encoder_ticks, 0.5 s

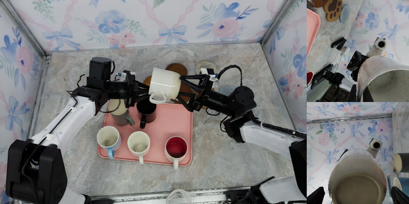R joints 21 90 37 60 -43 100, 345 -54 257, 44 89 10, -3 12 -99, 93. L joints -17 97 69 -12 64 -77, 353 43 230, 7 -96 -28, 43 -23 88, 7. Camera -1 58 834, 46 -3 -89, -7 -100 0
2282,3072,2474,2736,1555,3183,93,1859,3152,2837,1915,2774,1170,7

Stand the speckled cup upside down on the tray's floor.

2332,3110,2523,2719,1607,3175,93,1859,3152,2837,1915,2774,1170,0
